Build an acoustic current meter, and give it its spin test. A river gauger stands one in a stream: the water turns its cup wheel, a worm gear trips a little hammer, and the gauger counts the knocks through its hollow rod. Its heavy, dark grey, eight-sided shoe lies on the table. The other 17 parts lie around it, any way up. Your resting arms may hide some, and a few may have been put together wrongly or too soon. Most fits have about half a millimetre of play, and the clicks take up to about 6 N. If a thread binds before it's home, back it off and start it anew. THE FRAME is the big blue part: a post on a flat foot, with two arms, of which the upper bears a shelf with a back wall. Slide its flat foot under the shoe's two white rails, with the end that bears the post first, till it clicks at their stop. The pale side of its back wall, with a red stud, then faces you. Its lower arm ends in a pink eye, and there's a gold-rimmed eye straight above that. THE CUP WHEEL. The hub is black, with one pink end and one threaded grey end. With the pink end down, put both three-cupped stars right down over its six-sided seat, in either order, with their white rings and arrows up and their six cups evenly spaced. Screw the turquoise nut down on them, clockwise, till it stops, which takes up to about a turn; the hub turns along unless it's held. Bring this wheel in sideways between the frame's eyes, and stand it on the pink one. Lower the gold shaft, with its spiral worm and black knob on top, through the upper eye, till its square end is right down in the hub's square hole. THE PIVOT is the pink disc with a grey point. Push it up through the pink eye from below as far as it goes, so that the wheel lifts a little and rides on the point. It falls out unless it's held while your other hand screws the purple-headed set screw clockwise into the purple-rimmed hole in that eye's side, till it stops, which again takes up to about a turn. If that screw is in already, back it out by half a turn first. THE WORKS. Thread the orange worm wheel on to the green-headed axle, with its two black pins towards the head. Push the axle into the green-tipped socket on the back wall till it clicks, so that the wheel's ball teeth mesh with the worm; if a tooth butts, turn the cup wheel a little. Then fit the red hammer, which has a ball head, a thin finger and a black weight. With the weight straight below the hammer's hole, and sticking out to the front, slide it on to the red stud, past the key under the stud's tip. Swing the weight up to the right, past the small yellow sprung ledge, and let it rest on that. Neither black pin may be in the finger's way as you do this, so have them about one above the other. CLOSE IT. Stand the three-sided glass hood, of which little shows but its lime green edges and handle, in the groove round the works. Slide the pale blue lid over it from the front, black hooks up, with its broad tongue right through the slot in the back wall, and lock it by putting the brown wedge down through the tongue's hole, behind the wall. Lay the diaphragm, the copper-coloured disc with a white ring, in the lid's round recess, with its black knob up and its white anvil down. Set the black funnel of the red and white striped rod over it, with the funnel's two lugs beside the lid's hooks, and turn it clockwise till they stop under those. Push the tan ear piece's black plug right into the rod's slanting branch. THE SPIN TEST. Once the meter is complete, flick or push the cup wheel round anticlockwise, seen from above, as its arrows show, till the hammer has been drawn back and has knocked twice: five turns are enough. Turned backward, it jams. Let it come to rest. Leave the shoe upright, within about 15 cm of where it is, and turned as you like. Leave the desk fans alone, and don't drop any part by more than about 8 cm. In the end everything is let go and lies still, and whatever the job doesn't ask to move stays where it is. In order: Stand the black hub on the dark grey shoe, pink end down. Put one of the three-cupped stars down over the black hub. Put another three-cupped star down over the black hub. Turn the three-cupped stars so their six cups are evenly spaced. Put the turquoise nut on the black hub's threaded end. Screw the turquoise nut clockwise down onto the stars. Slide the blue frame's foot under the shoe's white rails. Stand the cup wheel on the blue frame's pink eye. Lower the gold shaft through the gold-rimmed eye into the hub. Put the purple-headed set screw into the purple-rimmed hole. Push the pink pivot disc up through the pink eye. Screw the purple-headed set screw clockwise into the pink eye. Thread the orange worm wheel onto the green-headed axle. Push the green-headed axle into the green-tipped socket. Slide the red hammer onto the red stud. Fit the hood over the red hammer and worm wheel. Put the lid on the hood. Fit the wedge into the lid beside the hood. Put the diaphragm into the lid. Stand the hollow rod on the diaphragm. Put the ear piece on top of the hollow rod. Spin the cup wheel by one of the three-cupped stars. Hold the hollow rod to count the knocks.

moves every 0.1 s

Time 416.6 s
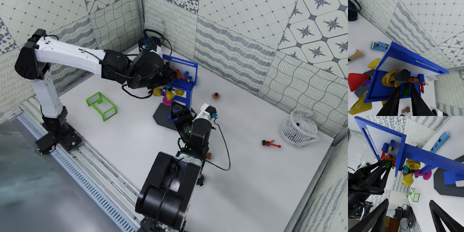C552 R507665390463511592530595501076 L504651416561547564575440473019

hold
hold
hold
R509502499496502500460 L498497499
R517504498493504499460 L495496497
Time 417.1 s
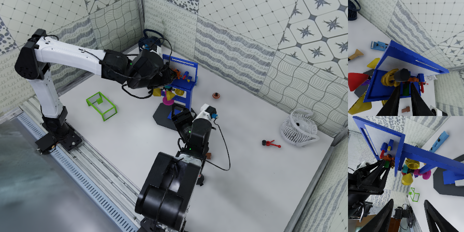C552 R507666390464512592530595499047 L504650416561547564575440473019

R530503497487508497479 L492494494501499500500
R540501498484511496500 L489494493
R545501498480512496500 L486493488
R546508495476513498500 L484491485
R531515494479509500500 L486494489
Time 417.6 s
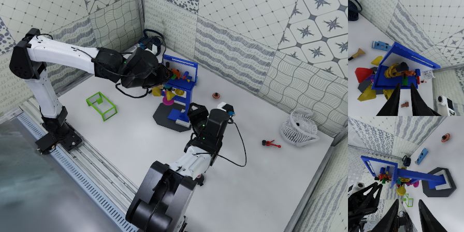C552 R523663390479529593533592479036 L501647413562547563574439473019

R530519492478509501500 L489496492
R532521491476509501500 L492497493
R529514494481508500500 L495498494
R533513494480509500500 L496497496
R535516491478510500500 L498496499
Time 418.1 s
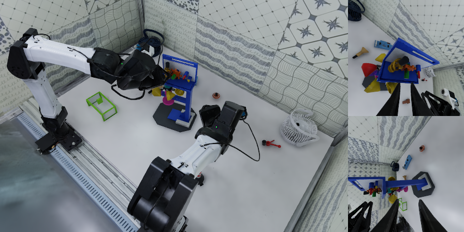C552 R535665389489549587529585456036 L498647411561548563575440473019

R530514493482509501500 L499496500
R533512492481510500500 L499495499
R534513490478511500500 L499495499
R529511492482509500500 L500496499
R532515491481509500500
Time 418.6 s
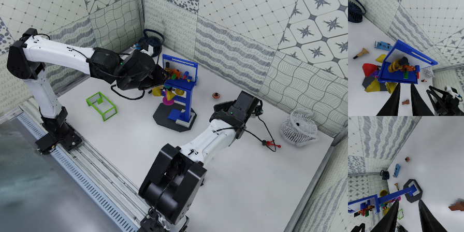C552 R548666388501565576524574437036 L498645410560547565575440473019

R534522488479510500500
R530520491482509501500
R531524491482509500500
R532527490482510500500
R532526492483509499500 L501502499
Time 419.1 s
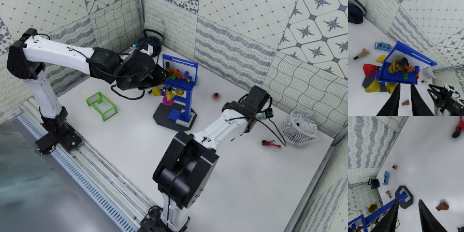C552 R560672387509578562517560422036 L498645411560546565575440474019

R535528491482510499500
R536529490481511500500
R532525491483511500500
R534528489482511500500
R534531487480512500500
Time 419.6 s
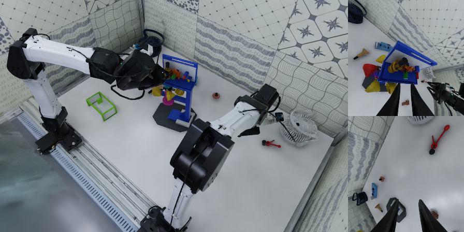C552 R573681386517588545509544411036 L498645411560546565575440473019

R532527489482512500500
R532530487481513500500
R532530484480513501500
R530527485482512501500
R528527485482512501500
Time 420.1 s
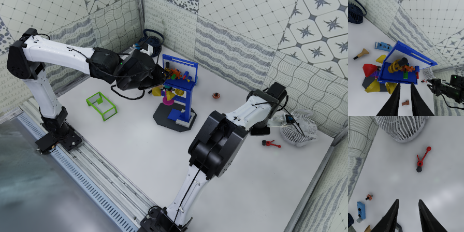C552 R586690386523594526499527404036 L498645411560546565575440473019

R522525484483511501500
R520523487485510501500
R517522486487509502500
R514520485488508502500
R508516486490506502500
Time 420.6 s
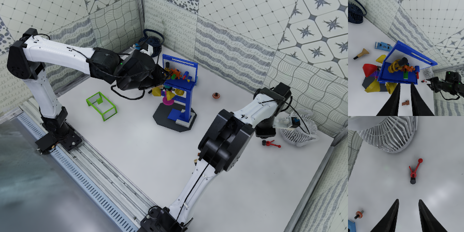C552 R593695385526596514492516402036 L498645411560546565575440473019

R506514489492505502500
R505513493493505502500
R508513495494505501500
R508515496494504502500
R507516495494504502500
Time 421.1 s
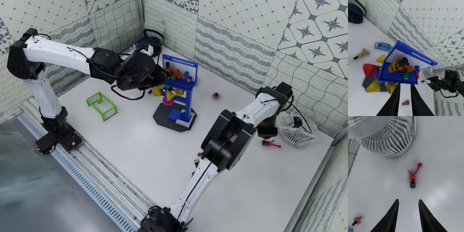C552 R596696386527596511491514401036 L498645410560546565575440473019

R506515495494504502500
R503514492494504502500
R501512491494504502500
R500511491495504502500
R500511492495503502500
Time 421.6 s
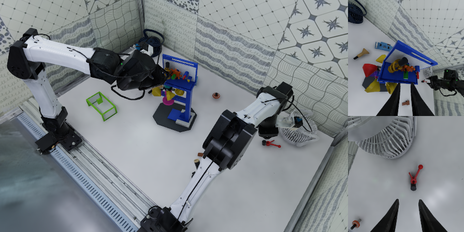C552 R597697386527596509490512401036 L498645410560546565575440473019

R501511492495503502500
R500510493496503502500
R500507494497502502500
R500503496
hold
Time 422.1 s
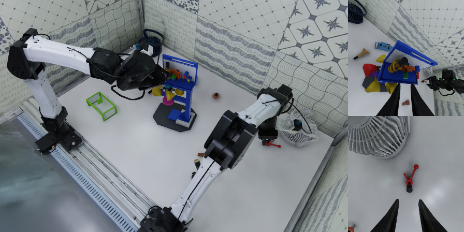C552 R597700384525597505487508401036 L498645410560546565575440473019

hold
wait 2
R503504503501500499500
R506509504502500498500
R507516504
R506520503
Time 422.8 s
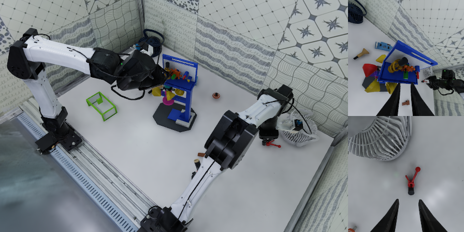C552 R599701385527596506487510401036 L498645410560546565575440473019

R504522500
R502520500
R502517500
R501515500
R501515499
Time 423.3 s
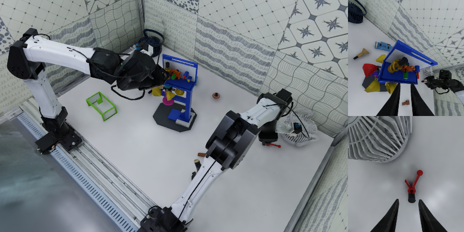C552 R600705385527596506486511402036 L498645410560546565575440473019

R500516498
R499515498498499502500
R498514497498499502500
R497511498
R498505498
